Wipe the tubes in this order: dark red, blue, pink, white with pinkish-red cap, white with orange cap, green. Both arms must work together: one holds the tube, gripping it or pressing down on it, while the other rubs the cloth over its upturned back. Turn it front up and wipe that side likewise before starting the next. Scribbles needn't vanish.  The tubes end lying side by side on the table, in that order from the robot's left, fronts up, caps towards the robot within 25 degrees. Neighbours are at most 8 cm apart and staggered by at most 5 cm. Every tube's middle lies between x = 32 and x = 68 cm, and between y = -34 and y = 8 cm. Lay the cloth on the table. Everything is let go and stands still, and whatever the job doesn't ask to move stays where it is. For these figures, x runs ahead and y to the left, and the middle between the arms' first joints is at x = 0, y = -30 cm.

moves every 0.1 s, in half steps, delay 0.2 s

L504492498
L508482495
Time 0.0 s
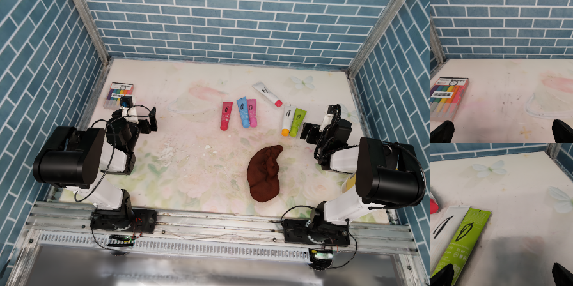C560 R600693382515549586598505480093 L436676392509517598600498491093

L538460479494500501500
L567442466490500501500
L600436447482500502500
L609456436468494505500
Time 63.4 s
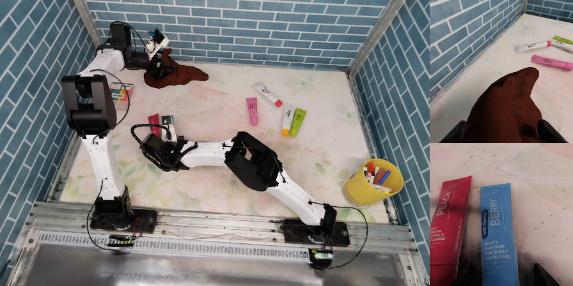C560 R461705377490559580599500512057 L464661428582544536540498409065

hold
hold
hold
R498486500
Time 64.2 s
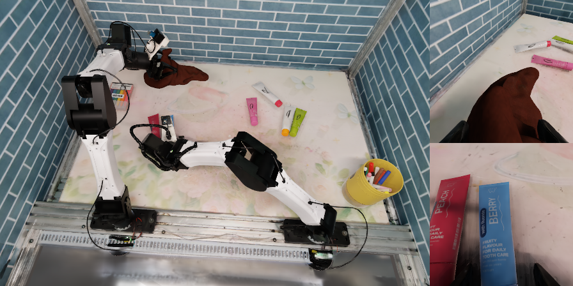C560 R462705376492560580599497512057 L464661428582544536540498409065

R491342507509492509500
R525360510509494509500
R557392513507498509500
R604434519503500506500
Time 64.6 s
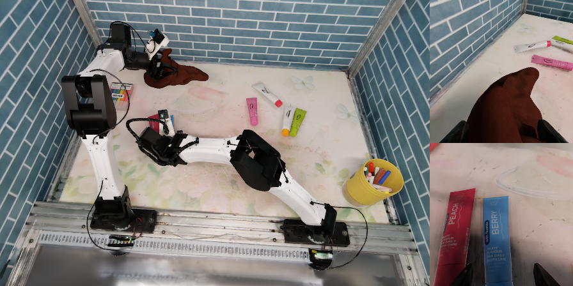C560 R461692377490559580599496515057 L464661428582544536540498409065

R631460529501504506500
R646468540499506508500
R642460542501504514500
R634454537503502516500
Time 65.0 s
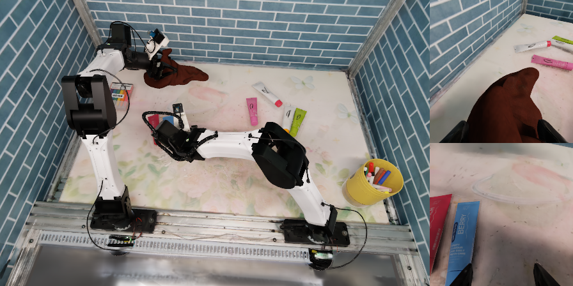C560 R482690378496561579599492512057 L464661428582544536540498409065

R629454533505500516500
R627458533506498505485
R631464533507498493485
R633478533508498477492
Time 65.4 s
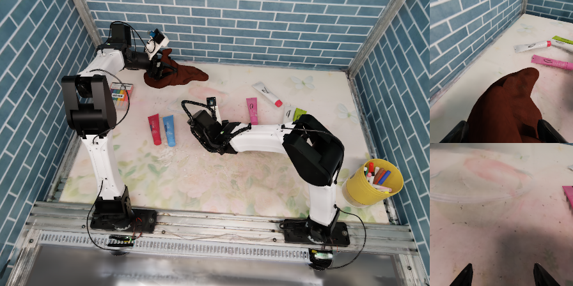C560 R508689382500563577600493506051 L464661428582544536540498409065

R635492531507498465500
R627506527506496457500
R619512526508498453500
R584504521511496459500
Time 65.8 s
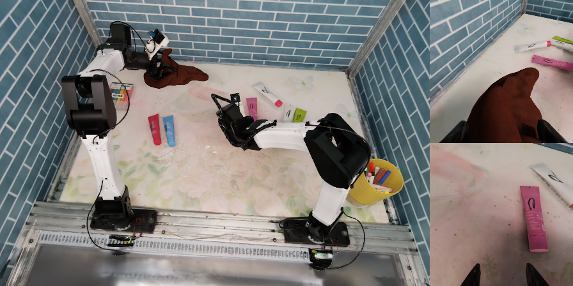C560 R533693386515564576596473504043 L464661428582544536540498409065

R554498519513496465500
R525492516512496479500
R515492511509498487500
R511490507508500495500
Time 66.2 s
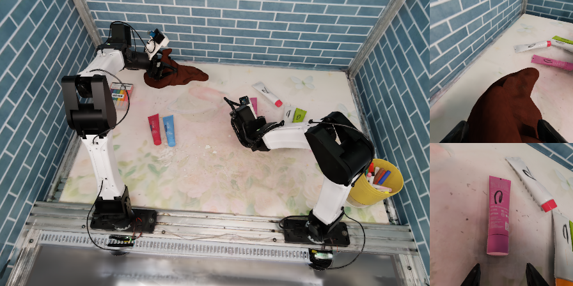C560 R541694388524559577591458505043 L464661428582544536540498409065

R508488505506500497500
R508490505
R508490503
R506492501
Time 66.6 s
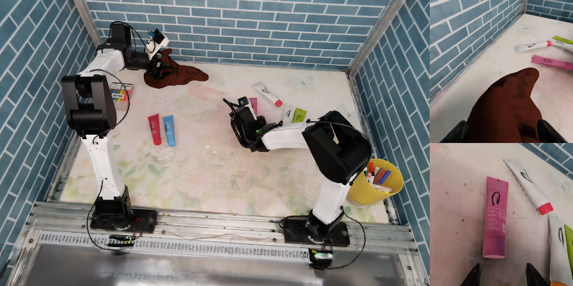C560 R542694389525558578589456505043 L464661428582544536540498409065

R504492500
R502490502
R502490502
R502490502
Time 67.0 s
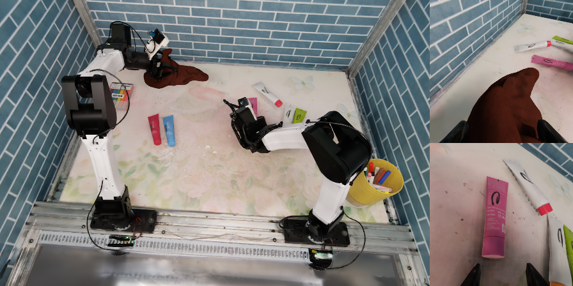C560 R542694389525557578589455505043 L464661428582544536540498409065

R502490502
R500492502
R500496500
hold
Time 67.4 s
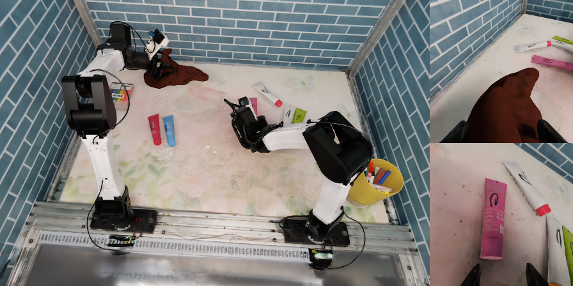C560 R542693389525557579589455504043 L464661428582544536540498409065

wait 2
R499500510
R500502520500502500500
R497510538500504502500
R491518557500504502500
R487540561500504500500
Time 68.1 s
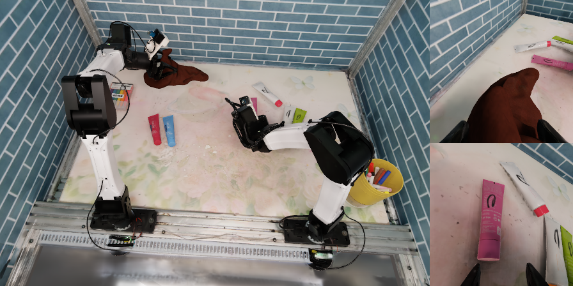C560 R543693390526556579590456502043 L464661428582544536540498409065

R487556555
R487564535498500500500
R486560525
R485548517
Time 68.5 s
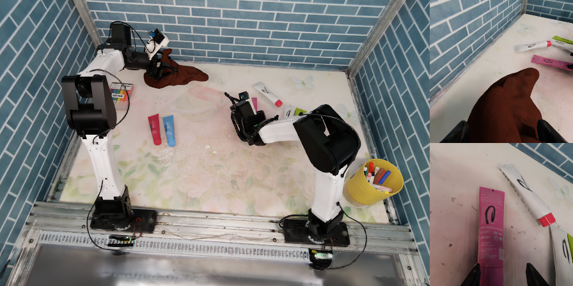C560 R543699398529556578589455500043 L464661428582544536540498409064

R485540515
R487528511
R491530507
R494530503494498499467
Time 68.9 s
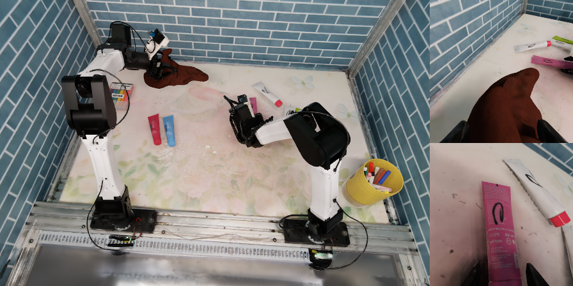C560 R543702400528555579590456498043 L464661428582544536540498409064

R494532503494498499467
R494530501494498499481
R496530502494498499482
R488516497494494499482
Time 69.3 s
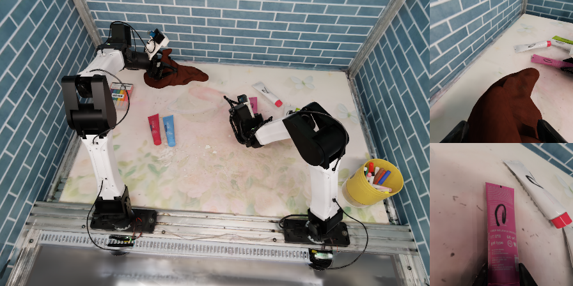C560 R543703400528554579590456498028 L464661429582544536540498409064

R477500492494492499482
R445474473492484499490
R418446457492476499490
R378426440494466501490
R356414434498462504490
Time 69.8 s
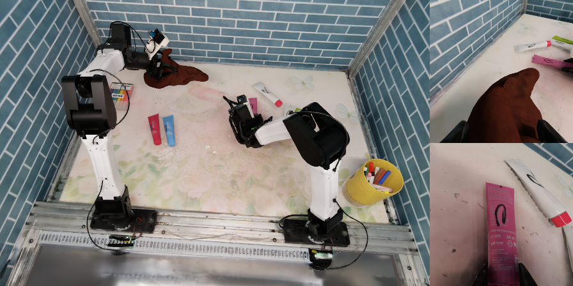C560 R540701397527556578589454503028 L464661429582544536540498409064

R354428434498462504490
R362446432496462502490
R384464440496468500490
R401472448496474502490
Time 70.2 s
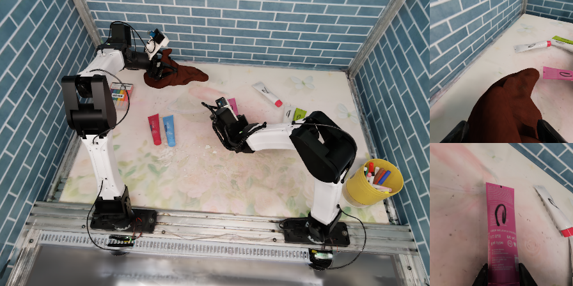C560 R517690386509556582586455522028 L464661429582544536540498409064

R431474470498482502490
R455476486498490504490
R474482496500494504490
R480484500500496504490
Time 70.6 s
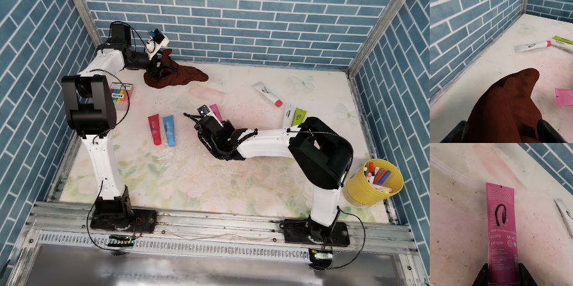C560 R507688379501558581583454532028 L464661429582544536540498409064

R478484500501496506490
R478484500501496506490
R478482502501496506490
R480484502503498506490
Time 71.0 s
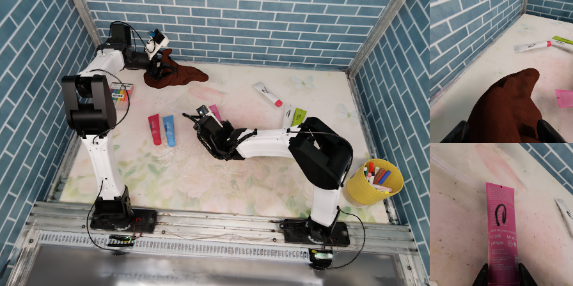C560 R507688379501559581583454532028 L464661429582544536540498409064

R484488499
R492494499
hold
hold
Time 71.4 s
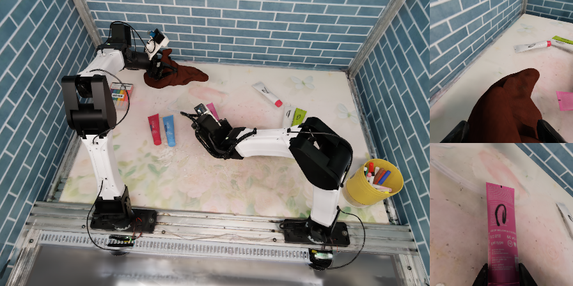C560 R504686379499558581583455533028 L464661429582544536540498409064

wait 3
L521502482500502500490
L539502465500504500490
L584504425498510500490
L621486393504514500490
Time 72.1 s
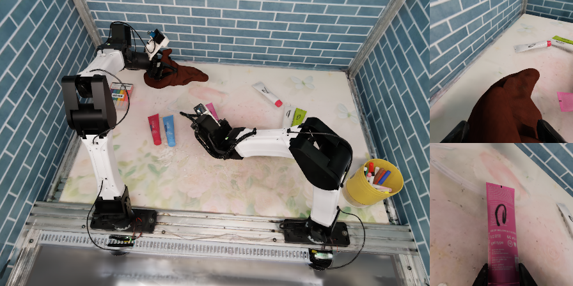C560 R504686379499558582583455533028 L465663427582545535540497409064

L648478377510518499490
L650482381516516499490
L613512414516508499490
L578540445512500499490
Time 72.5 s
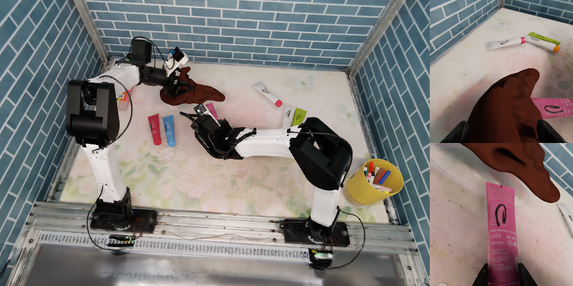C560 R504686379499558582583455533028 L487667406586546522528493404064

L539540483512494499490
R498496502 L509530507512492499490
R491490507504500506490 L494522525510492503490
R488490505505500508490 L489522535508492505490
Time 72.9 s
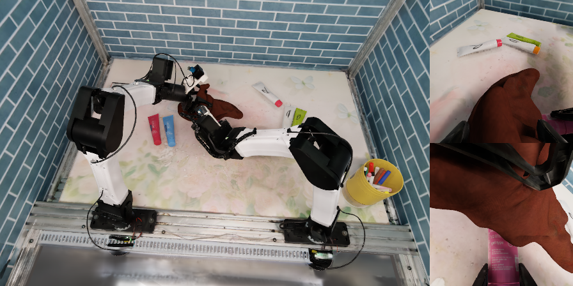C560 R506687379501560580582454534028 L497672398588543520525494403064

R490490505504500506490 L481530554504492506490
R490492505504500506490 L474534570505494508490
R490492505504498506490 L470530567505492508490
R494496503 L472526547503494510490
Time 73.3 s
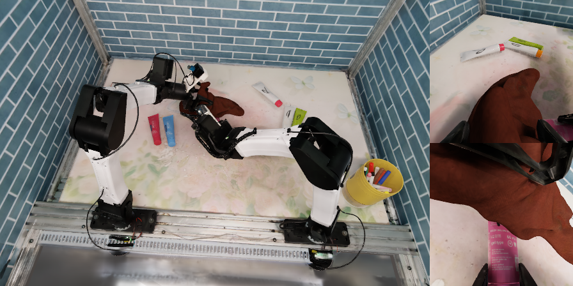C560 R505687379500559581583455533028 L497672403589540520524495403064

L486518503501494510490
L498514476501496512490
R506502497 L506512453499496510490
R506502497 L512506435499496510490
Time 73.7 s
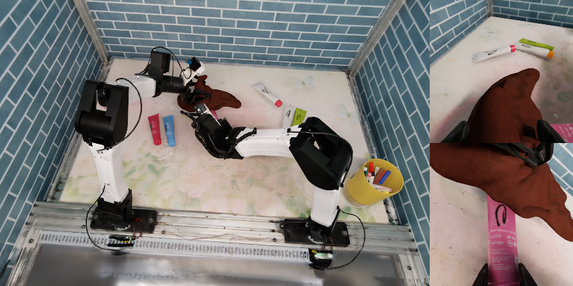C560 R504686380497558582584457533028 L495672408589540522526497403064

R510502499 L513514443497498508490
R512502501 L516524454493500507490
R510502501 L500536496490498505490
R508500501 L486540525490498505490
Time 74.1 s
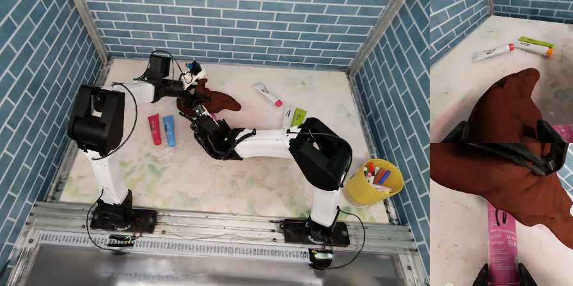C560 R503686379496558581583457535028 L496671403587542525527502404064

R508500501 L475536556490498505490
R504500502 L465532579492498505490
R502498500498502502490 L452506590497494508490
R502502498496500504490 L449482589497496508490
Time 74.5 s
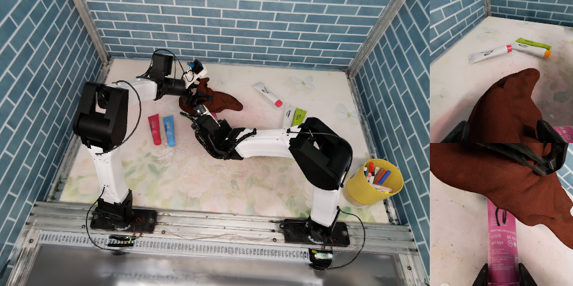C560 R504686380498558582583456533028 L496672410588541523526498403064

R499508494484500523490 L458456576497500506490
R499518492472500545490 L466440567496502504490
R497534488454500570490 L475458538492504503490
R494546482439498589490 L483484515488504503490
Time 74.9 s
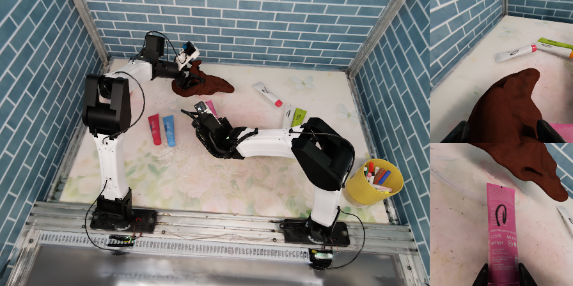C560 R503683381493557582588464532028 L488664427586542528529503404064

R484552475431498604490 L491512493484506501490
R471552468427496615490 L497522486486504501490
R461546463428498621490 L499518486490504501490
R455538462428498625490 L499510490494504501490
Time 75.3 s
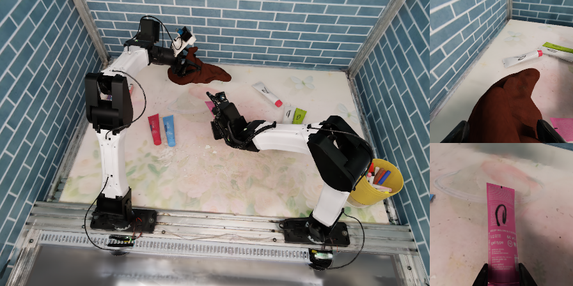C560 R508687383470566569595513528028 L487661430586544526529500404064

R453526464429500627490 L499506492
R451516468431502628490 L500504496
R453522470431504626490
R457530468430504624490
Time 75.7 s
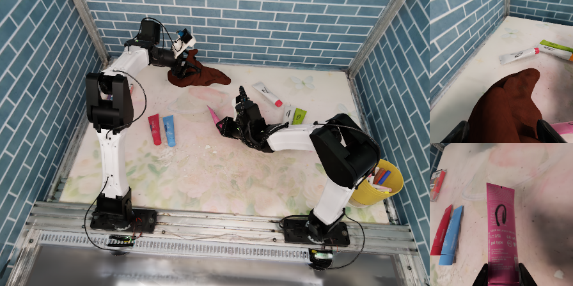C560 R507691382439555557571570509028 L487662429586545524528498404064

R461526467439504612490
R468512473448504601490
R475514470458498572490
R483516469468492547490
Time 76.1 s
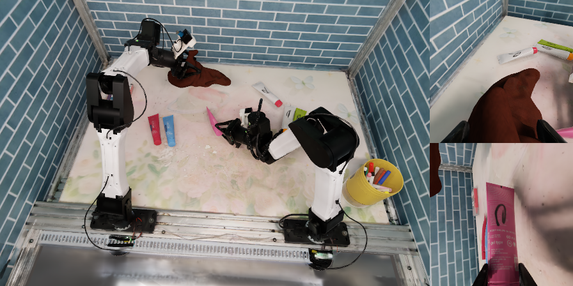C560 R503695381422529555524596483028 L486662429586545523527497404064

R487518471478488526519
R490520473485486513519
R492528473486486505515
R493540470484486501500
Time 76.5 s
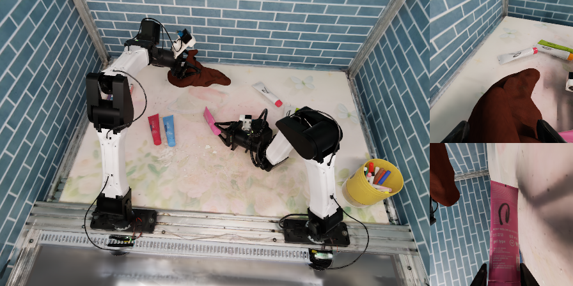C560 R501692381418515556502597477045 L486662429586545523527497404063

R493546470484486497500
R493550470484486497500
R496548474486486495500
R496534480490490497500
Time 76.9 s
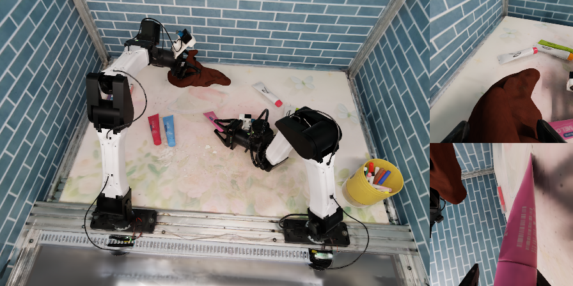C560 R501693380417515554501597475046 L486662429586545523527497404063

R497514488501490486500
R499506494512490475500
R500506496531486445500
R500502498547482420500
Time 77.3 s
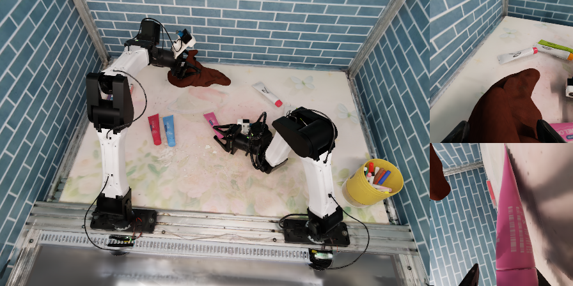C560 R500698377415521548507596472046 L486662429586545523527497404063

R496500496563484394500
R496506496572486377500
R495524488571492363500
R509536489568500354500
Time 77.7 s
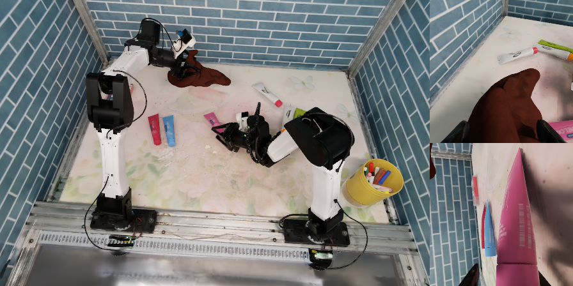C560 R499696376423540550545589498046 L486662429586545523527497404063

R526536496564510354524
R536524501560516356524
R543508510550518381513
R545508512540518402500
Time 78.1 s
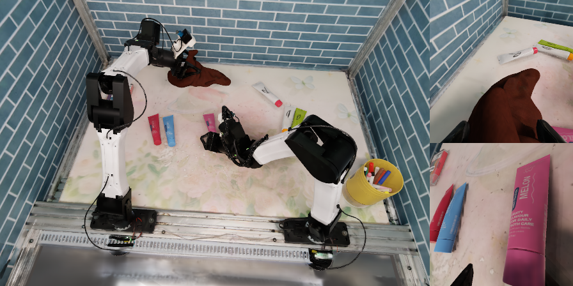C560 R495701372453562563587543522069 L486662429586545523527497404063

R553514510524516432500
R547512508514512453500
R533500507508508471500
R518496504506506479500
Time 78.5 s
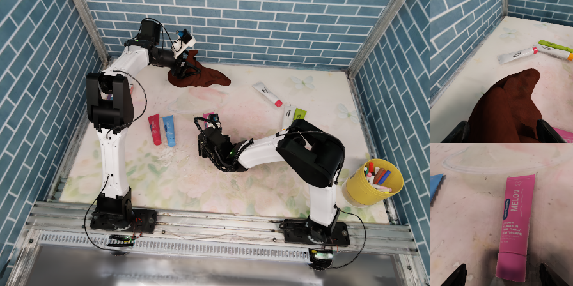C560 R499702373478563575597508521069 L486662429586545523527497404063

R512494503505504484500
R508494503505504488500
R504494502503502490500
R502500498501502494500
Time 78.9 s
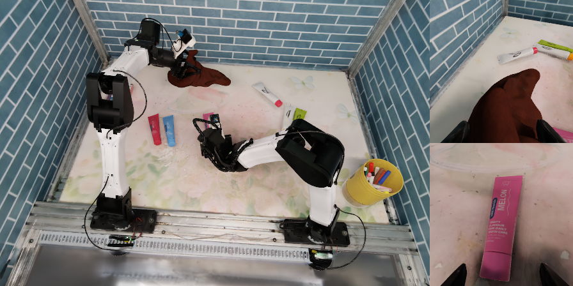C560 R501701374483563576598502519069 L486662429586545523527497404063

hold
hold
hold
hold
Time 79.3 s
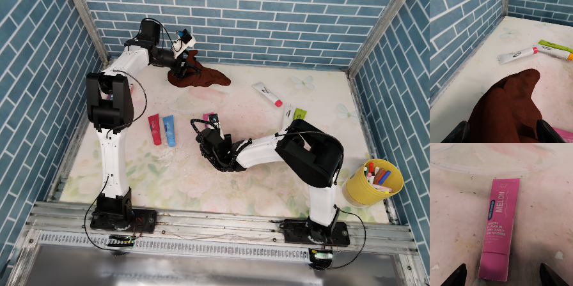C560 R501701374486563577598499519069 L486662429586545523527497404063

R495502508500504502500
R489508517500510502500
R484518527500518502500
R487528533500524502500
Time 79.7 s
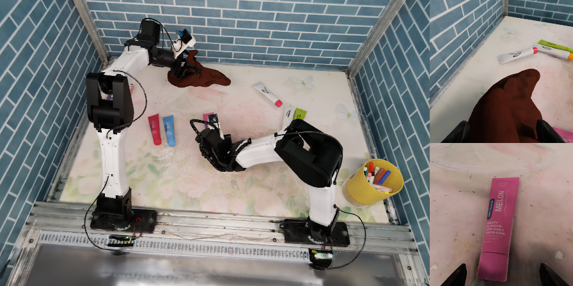C560 R500702375487562577598498518069 L486662429586545523527497404063

R494532525498520502500
R503532514498516502500
R508522505498512502500
R510520499498508500500
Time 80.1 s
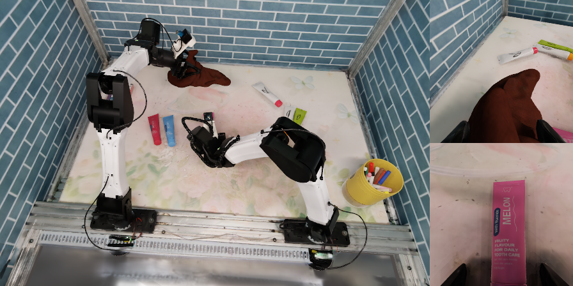C560 R497705379493562578600499510069 L486662429586545523527497404063

R512518497496504498460
R512516495496502498460
R512514495496502498460
R512514495496502498479
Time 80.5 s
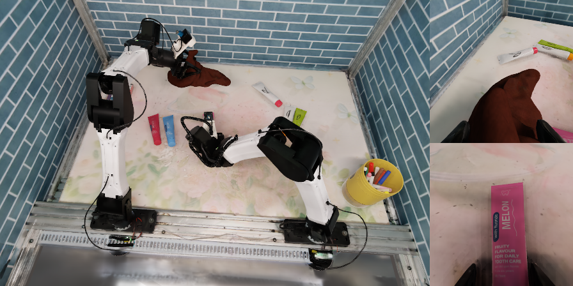C560 R497705380495561579600500507030 L486662429586545523527497404063

R512502495496500498483
R514488495496498498483
R522454494494486499483 L502500496
R530418493494474499490 L503500492
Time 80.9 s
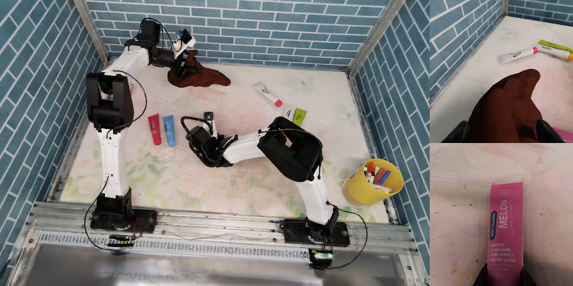C560 R497705380495561579600500507027 L486662429586545523527497404063

R533392491494460501490 L515496461
R530378501498454504490 L526496428
R520408502500458504490 L540484386
R510446495498464502490 L555456371510498499490
